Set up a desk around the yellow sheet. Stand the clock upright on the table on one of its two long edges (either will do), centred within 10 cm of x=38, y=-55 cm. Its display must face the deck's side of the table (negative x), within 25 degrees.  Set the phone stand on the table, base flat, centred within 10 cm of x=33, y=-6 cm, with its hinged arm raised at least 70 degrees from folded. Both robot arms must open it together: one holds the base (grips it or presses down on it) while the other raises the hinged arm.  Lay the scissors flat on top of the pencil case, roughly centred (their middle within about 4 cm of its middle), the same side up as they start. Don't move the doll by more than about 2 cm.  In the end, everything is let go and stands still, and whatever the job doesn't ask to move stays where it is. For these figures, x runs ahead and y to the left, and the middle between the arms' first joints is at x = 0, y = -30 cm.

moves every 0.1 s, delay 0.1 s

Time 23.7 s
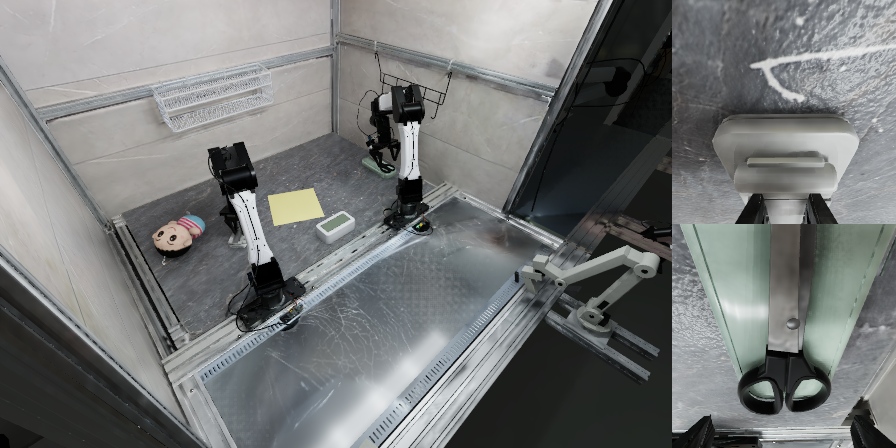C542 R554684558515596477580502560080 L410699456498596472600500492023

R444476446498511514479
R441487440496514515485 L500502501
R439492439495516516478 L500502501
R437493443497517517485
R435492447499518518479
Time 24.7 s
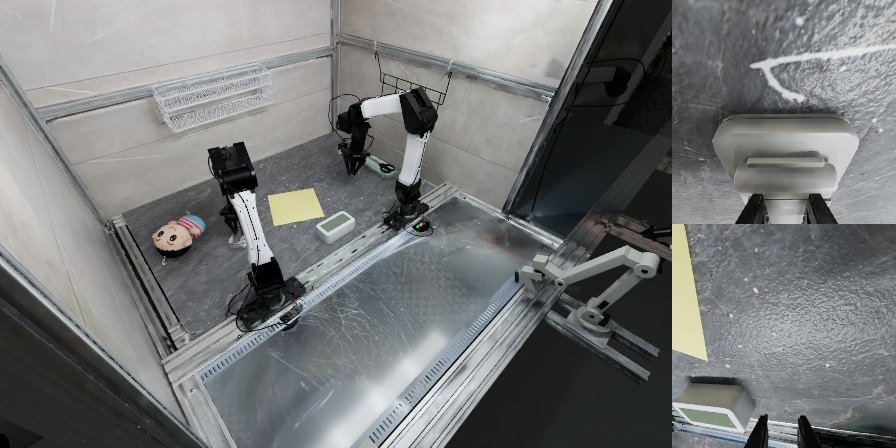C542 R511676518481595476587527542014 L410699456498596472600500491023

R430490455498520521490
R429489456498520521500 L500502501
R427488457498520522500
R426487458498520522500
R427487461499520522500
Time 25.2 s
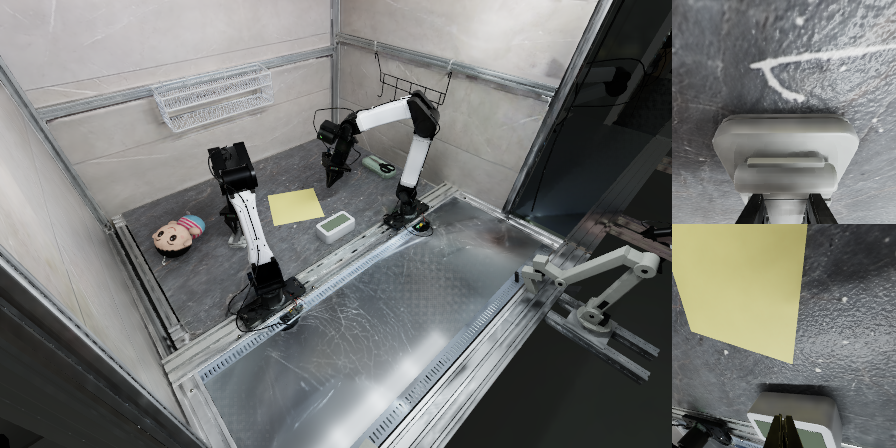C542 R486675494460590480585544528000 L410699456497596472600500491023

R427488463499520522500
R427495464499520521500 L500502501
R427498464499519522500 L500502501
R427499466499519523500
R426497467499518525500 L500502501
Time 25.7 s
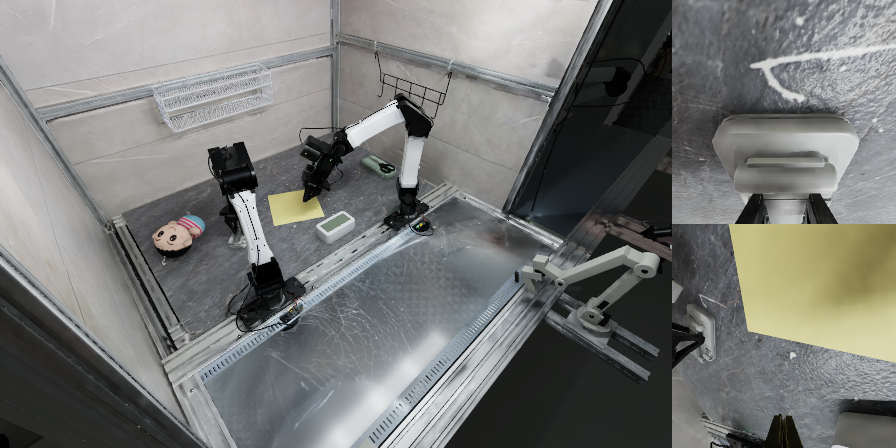C542 R465680476446583488582555515000 L410699456497596472600500491023

R425495467499518526500
R423492465499517528500
R424491464498516528500 L500502501
R425491463498516528500
R427491463497516528500
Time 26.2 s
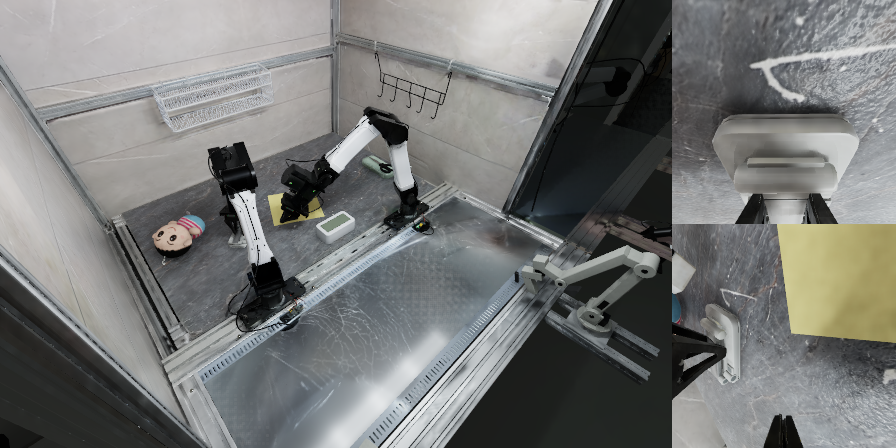C542 R446690462434575497575566507000 L410699456497596472600500491023

R429491462497515528500
R448484475497512523500
R467478489497509519500
R480472499497507515500
R483471500497505514500
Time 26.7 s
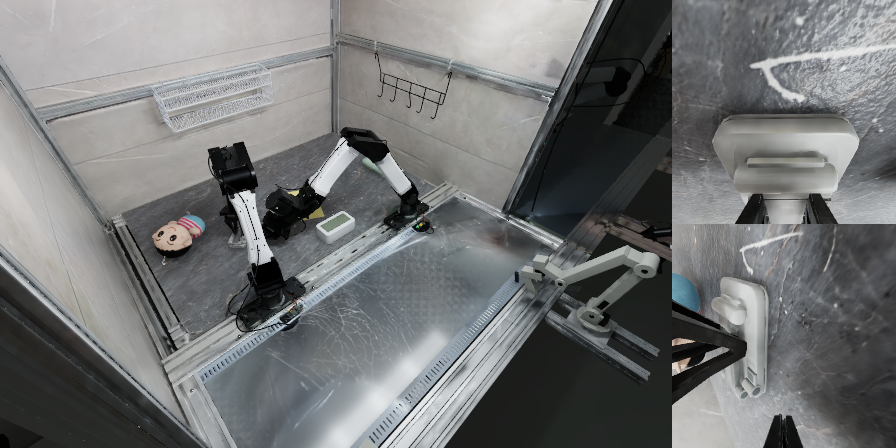C542 R430695450424564505565576501000 L410699456497596472600500491023

R485474499497504512500 L500502501
R486475498497503511500 L500502501
R487477498497502510500
R489480498498501508500 L500502501
R493485498498501506500 L500502501
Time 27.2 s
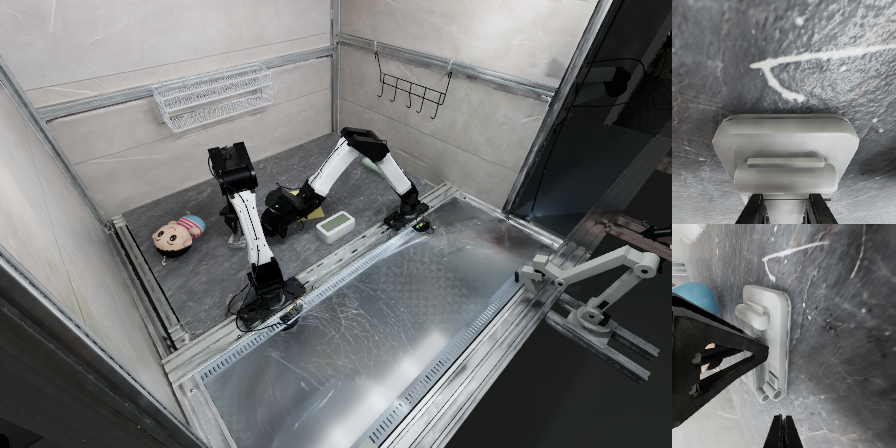C542 R428692450420559507559581498000 L410699456497596472600500491023

R496489498499500504500 L500502501
R498493499
R500495499
R500497499 L500502501
R501497499 L500502501
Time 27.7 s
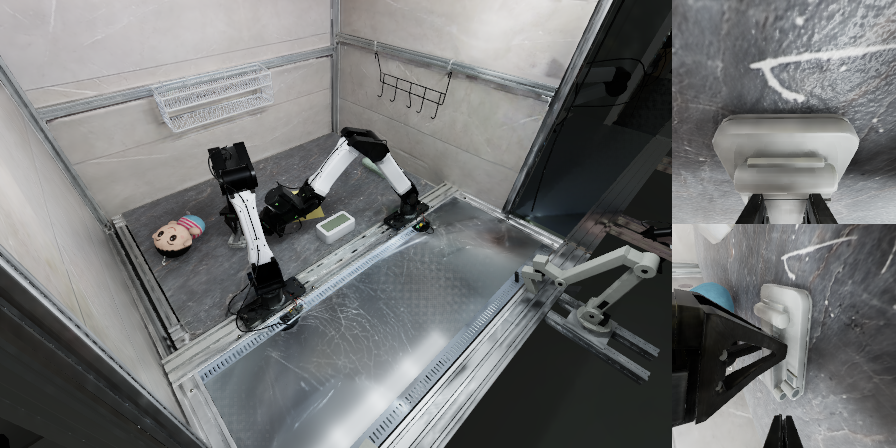C542 R426690450418556507556583497000 L410699456497596472600500491023

R501497500 L500502501
R501497500 L500502501
R501497500 L500502501
R501498500 L500502501
L500502501
L500502501
R501502500 L500502501
R501503500 L501502501
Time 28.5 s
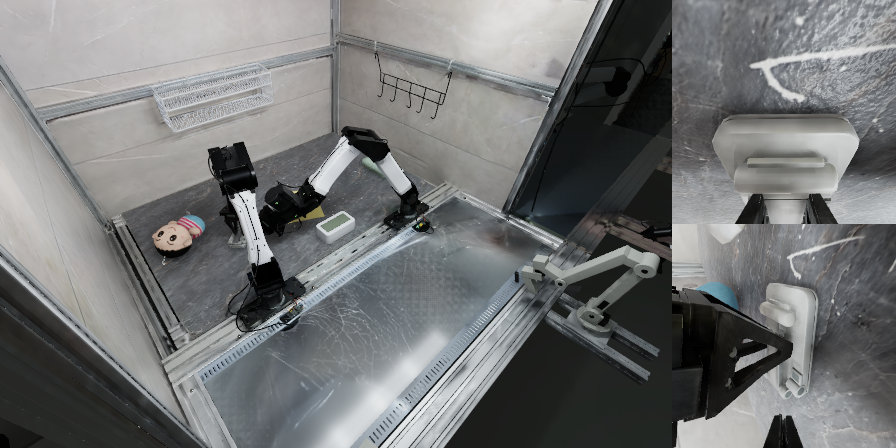C542 R426689450417556507556583496000 L410699456497596472600500491023

R501503500 L501502501
R494505501 L500502501
R487508502
R480512502
R477521504 L501502501
R482536506501500495500 L501502501
R488546505502499493500 L500502501
R493544502502499493500 L500502501
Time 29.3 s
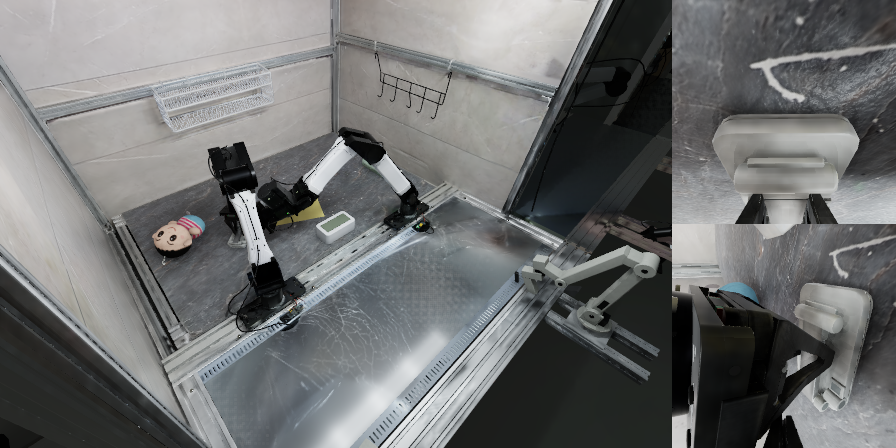C542 R418687451415552507552585495000 L410699456497596472600500491023

R494538501501499495500
R496533501500499496500 L501502501
R498533501500499496500 L500502501
R499534501500499497500
R501534501500499497500
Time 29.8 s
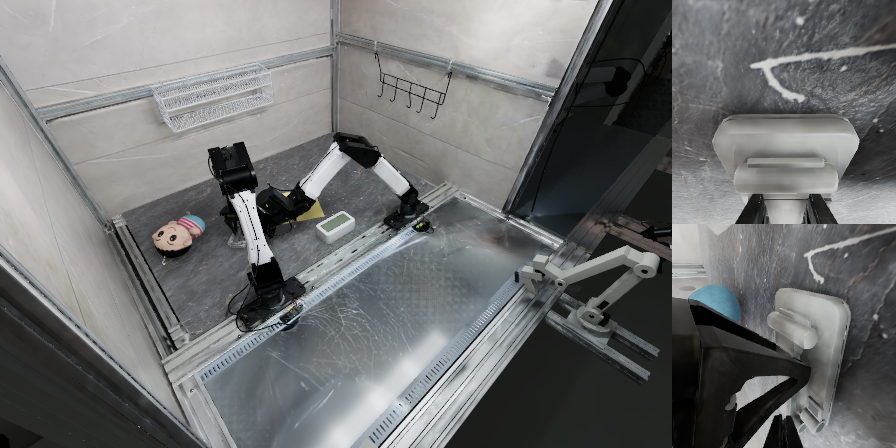C542 R417692451416554507554584496000 L410699456497596472600500491023

R501532501500499497500 L501502501
R502531501501499496500 L501502501
R503531501501499496500 L500502501
R504532502501499495500
R504532502501499495500 L500502501
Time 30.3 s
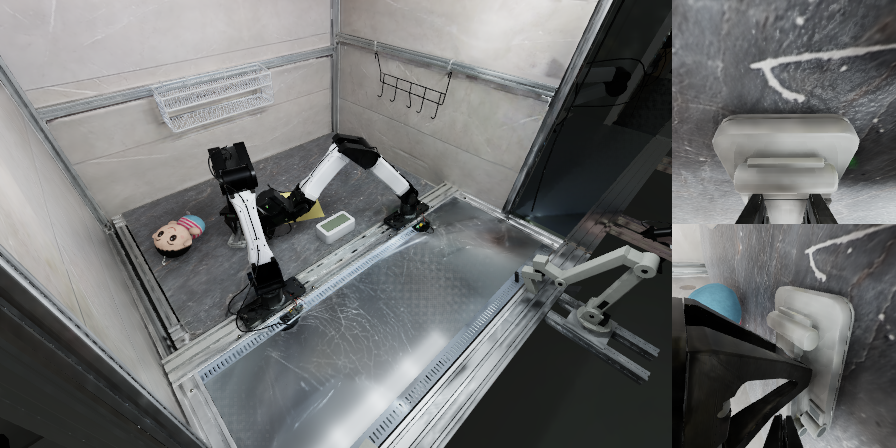C542 R417692451415553506552585496000 L410699456497596472600500491023

R504532502501499495500 L501502501
R504529502501500495500 L501502501
R504519502501500497500 L500502501
R504511501
R505511500501500497500
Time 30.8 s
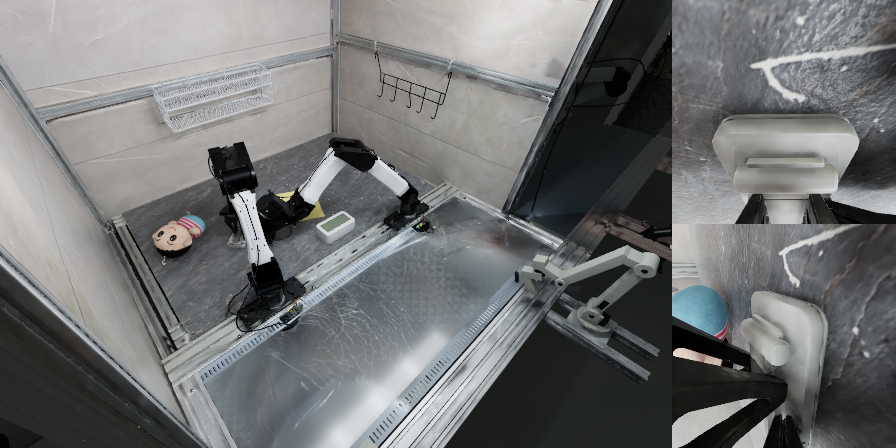C542 R416697451416554507554584496000 L410699456497596472600501491023

R505511500501500497500
R505510500501500497500 L501502501
R505510500501500497500 L501502501
R505510500501500496500
R504510501501500496500
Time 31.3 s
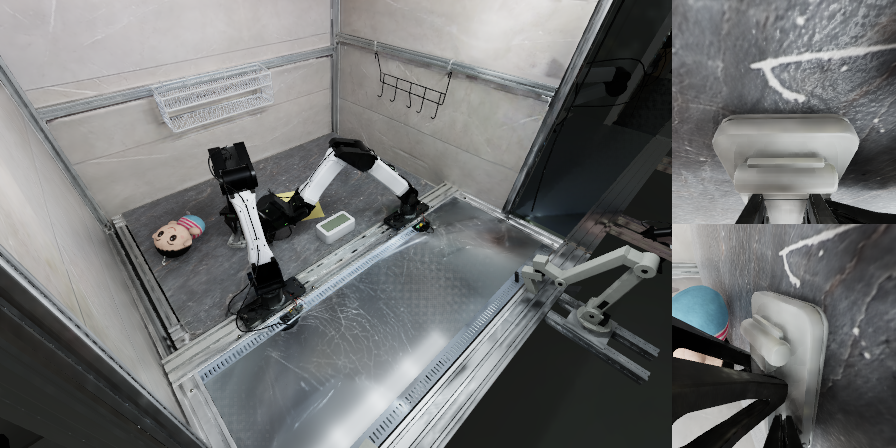C542 R416697451416553507553585496000 L410699456497596472600501491023

R504510501501500496500
R504509501501500497500
R504509501501500497500
R504509501501500497500
R504509501501500497500
R504508501500500497500
R504508501500500497500
R504508501500499497500
R504508500500499497500
R504508500500499497500
R504508500501500497500
R504507500
R504507501
R503507502
R503507502
R503507501
R504507501
R503507501
R503507501
R503507501
R503507501 L500500500505499499490
R503507502 L500497500509500499490
R503507502 L501494500517500499490
R503507501 L500491499522500497490
R503507500 L500488499525500496490
R503507500 L499486500526500496490
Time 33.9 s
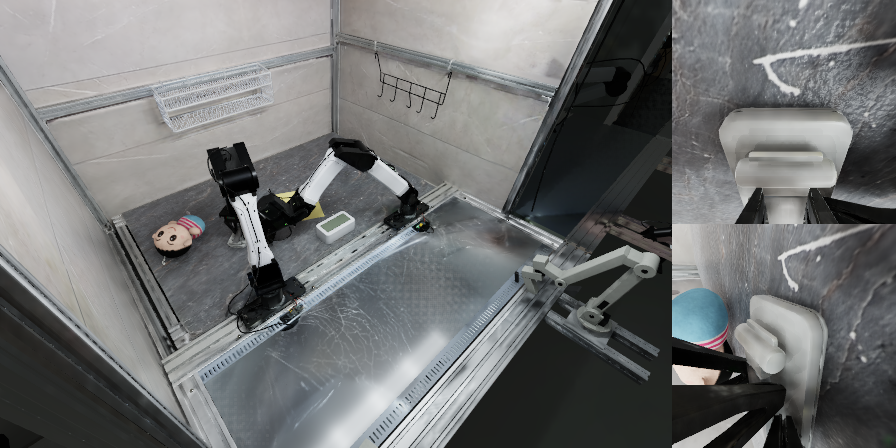C542 R416698452416553508553585496000 L410698456496600491600503491023

R503506501 L499486499525500496490
R503506501 L500486498525500496490
R503506501 L500486496525501496490
R503506500 L500486494524501496490
R503506500 L501486493524501496490
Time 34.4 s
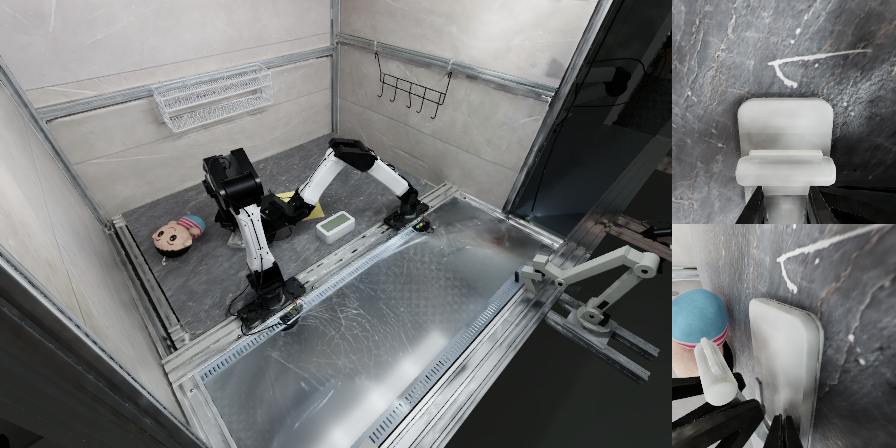C542 R416698452416553508553584496000 L410694456500597525600502492023

R503505500 L501487492524501497490
R502505501 L501487491524501497490
R502505501 L501488490523501497490
R502505501 L501489490523502497490
R502504500 L501490488523501498490
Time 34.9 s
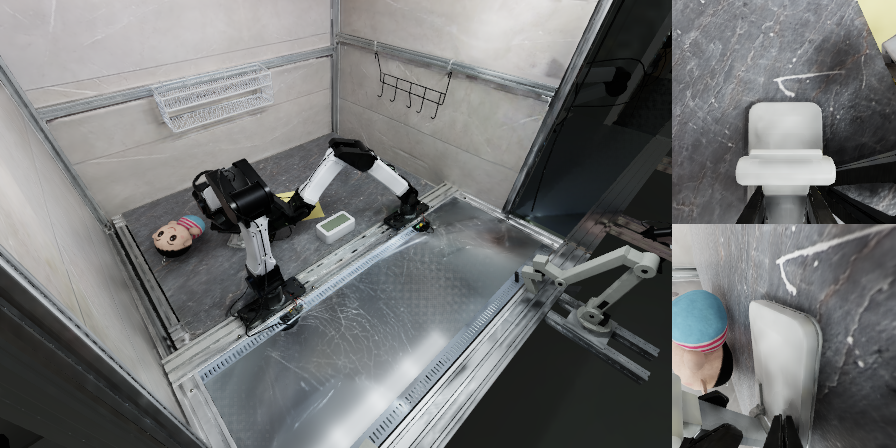C542 R416698452416554508553584496000 L410690454504583555600501492023

R502504500 L501491488523501498490
R502504500 L501491488523500497490
R502504500 L502492487522501497490
R502504500 L501493487522500497490
R502504500 L501494487522500497490
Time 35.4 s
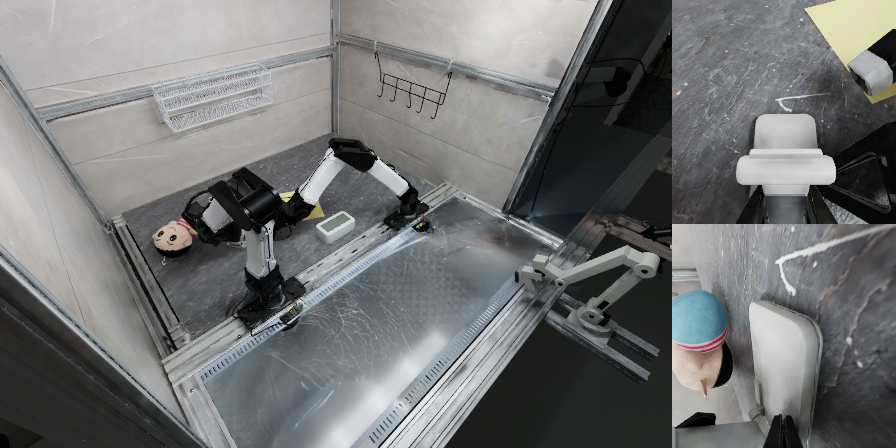C542 R416698452416554508554584496000 L410687451506560580600501492023

R502504500 L501495486523500497490
R501503500 L501496487523500497490
R501502500 L501496487522500497490
R501502500 L501497490514499498490
R501502500 L501498493507499498490
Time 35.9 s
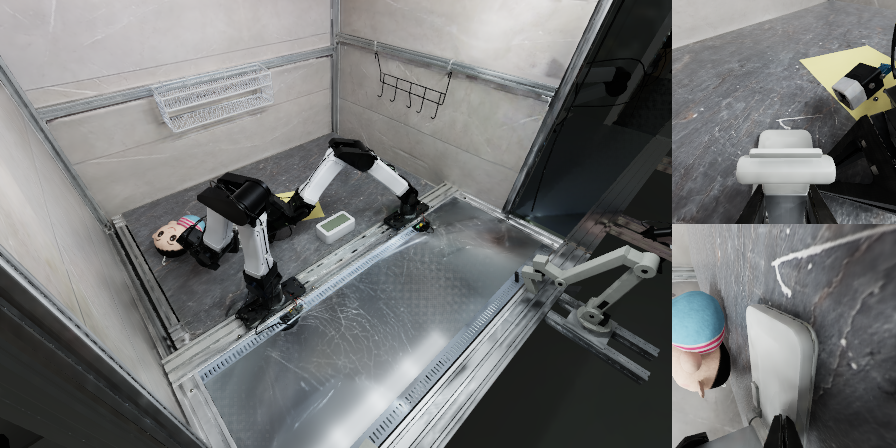C542 R417698452416554508554584496000 L409686447508532594600501491023

R501502500 L501499496
R501502500 L500500496
R501502500 L500501496499498498490
R501502500 L500501496499498498490
R501502500 L500501497499498498490
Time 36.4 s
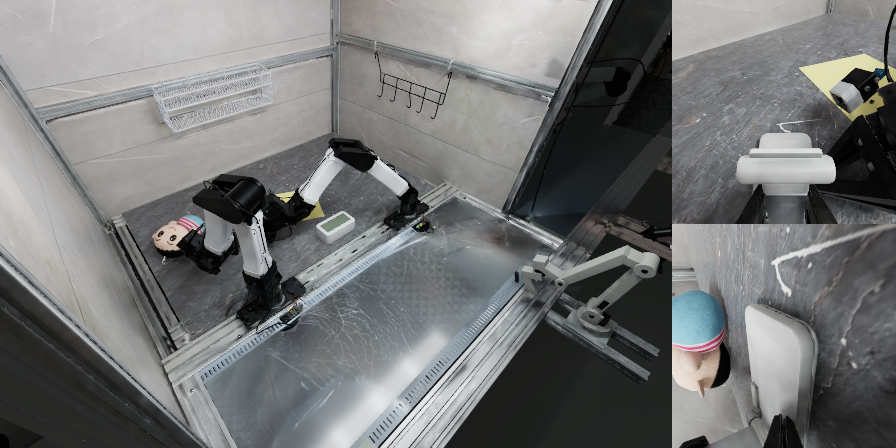C542 R417698452416554508554584496000 L410686446508530595600501491023

R501502501 L500501497
R501502501
R501502501
R501502501
R501502501
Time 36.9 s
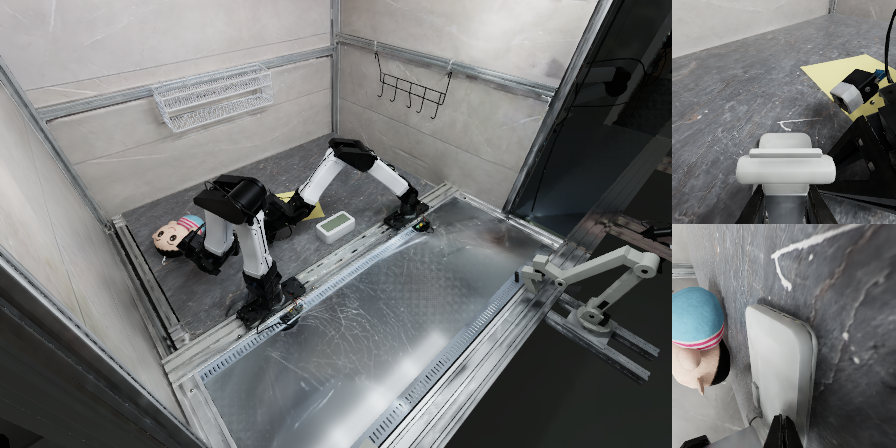C542 R417698452416554507554584496000 L409686446507531595600500493023

R501502501
R501502501
R501502502 L500500500500500499532
R501502502 L500500500500500499532
R501502502 L500499501500501500526
R501502501 L496491504503502504500
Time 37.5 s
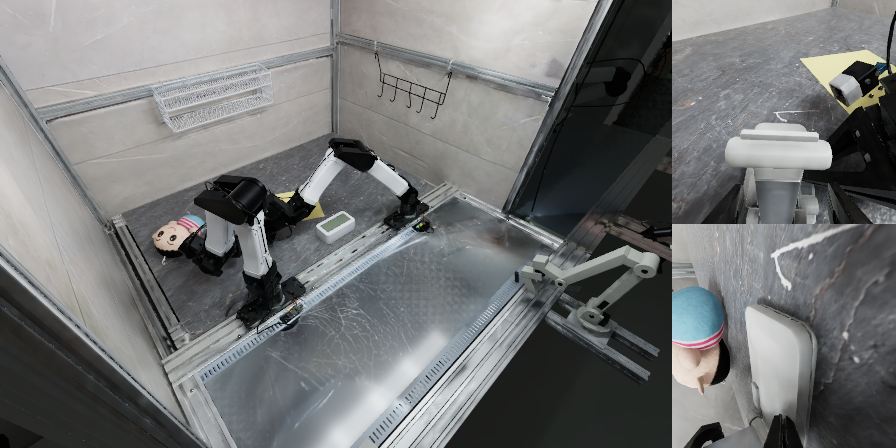C542 R417698451416554507554584496000 L411689444507535594600494495054

R501502501 L494489505504502506500
R501502501 L493488506505502506500
R501502502 L494489505505502506500
R501502502 L496490505504502505500
R501502501 L499493503503502503500
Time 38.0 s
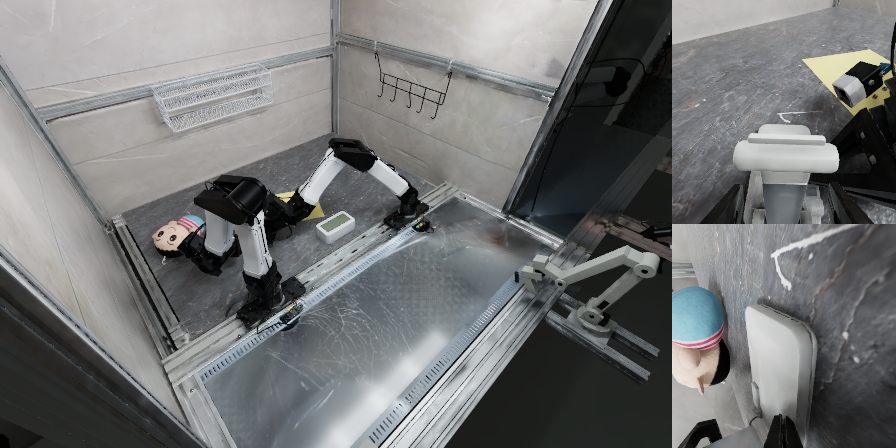C542 R417698451416554507554584496000 L409687445505533594600499495054

R502493501 L501491495502502501500
R502483501 L501488487
R514466501 L501479481
R526449501501499499500 L504473479
R535435507504495499514 L512471482499503495500
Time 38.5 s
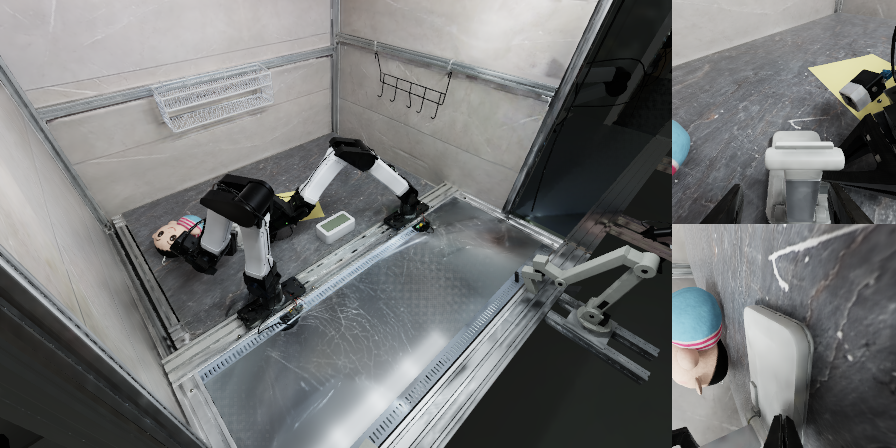C542 R423701453422562508562578498000 L405679441503531595600506495054

R527411508504491505507 L519472484498504493500
R515397515507484509511 L528476492496506492500
R506391521509478512505 L533478497495508492500
R499389532511472515516 L540482504493510493508
R498393539514467515512 L544487509491511494508
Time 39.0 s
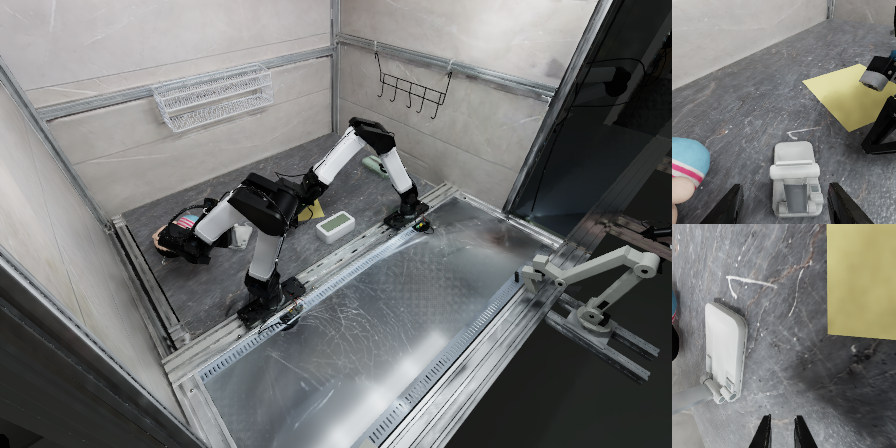C542 R441690461435576501575563520018 L410666439508533594599508488057

R502403539516462515518 L549496512488512496511
R506410537518459515512 L549503512485512497507
R509416536518457517517 L549510511484511498510
R510418538519456518512 L548514509482510499507
R511419540519455521519 L548517507482509500510
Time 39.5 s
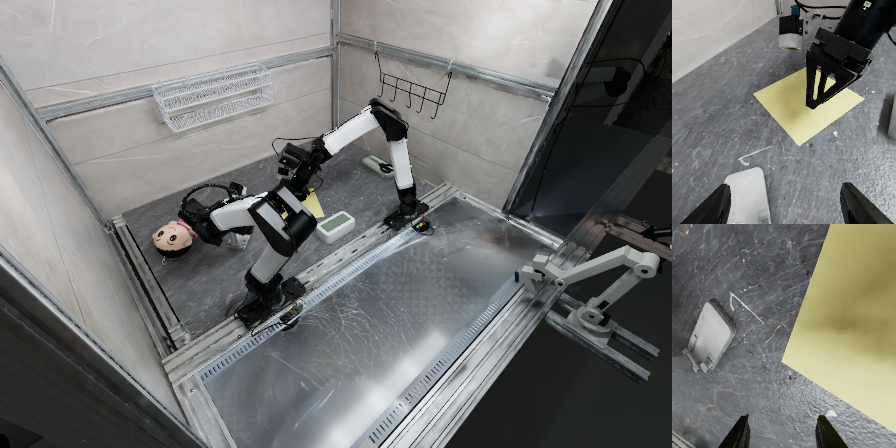C542 R453681481449585485564549559047 L431662447529542586593510464073

R511420542519454523513 L547521504482509500507
R511419543520453525519 L546524502481508500510
R512419545521452527513 L544527501481507502507
R516422546522451528517 L542528500482506503509
R520426547523451529511 L540528500484506505506
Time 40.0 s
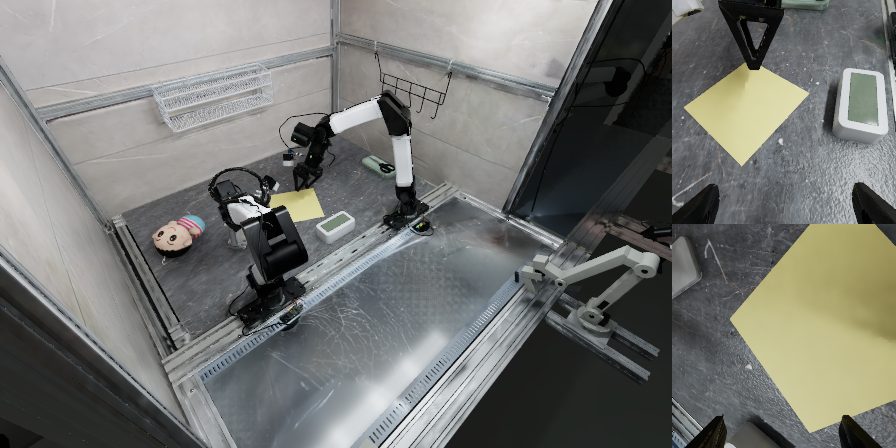C542 R467676499462588471532542585074 L452665450545554571583506444087

R524430548524451529506 L537529499485505506500
R526434549525451529500 L536529499487505507500
R529439550526451529500 L535532499487504508500
R532446552526451528500 L534532499488503509500
R536455552525451525500 L533533498489503510500
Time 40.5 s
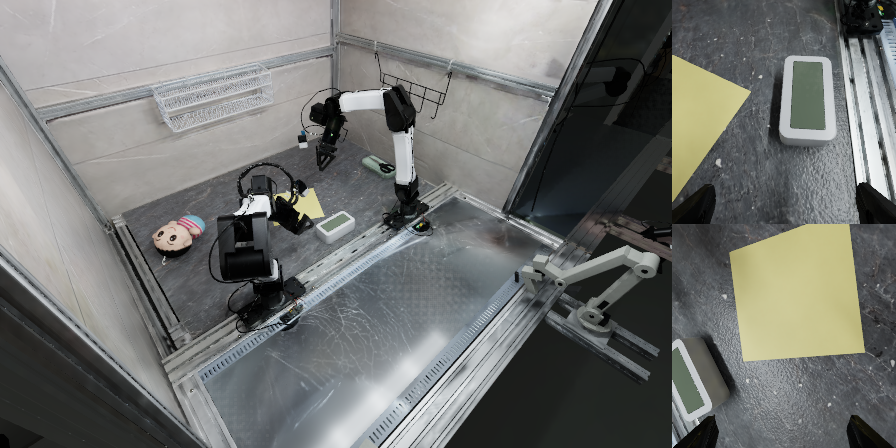C542 R486663521468587463474529592082 L474674448555567550568499427091

R538462552525451524500 L531534497491502510500
R522467536521463521500 L516526499494498509500
R506470520518474518500 L501517502498495507500
R493472510516484516500 L491508505500493505500
R487473509516490514500 L491507504500494504500
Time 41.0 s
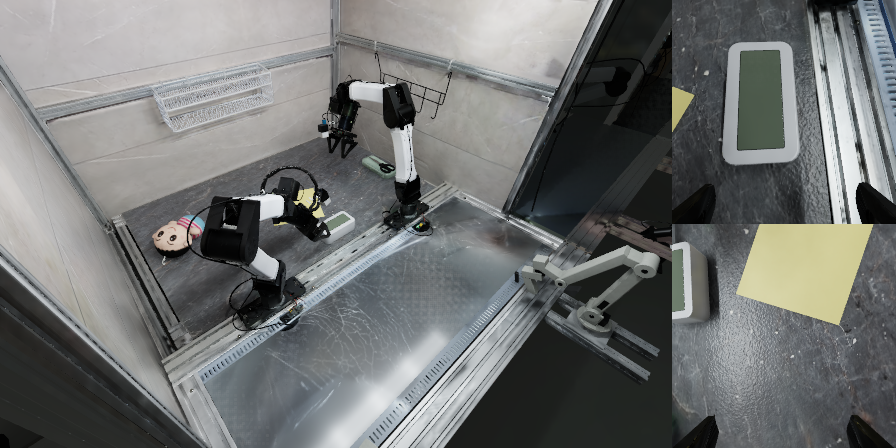C542 R499660531472586457439519577082 L484681447553574541563498422091

R486474512515495514500 L492507502500495504500
R485474514515497513500 L492507501500496503500
R487476513514499512500 L494506500500497503500
R489480511512500510500 L496504500
R493485507508500507500 L497501501
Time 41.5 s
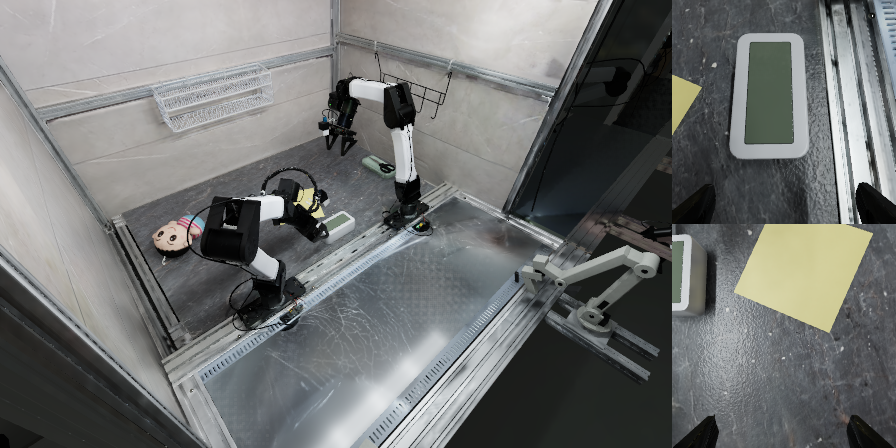C542 R497656533467587463434507575082 L483683447549576542565500424091

R495492505505501504500
R497500504
R499503501
R500503500
R501503499
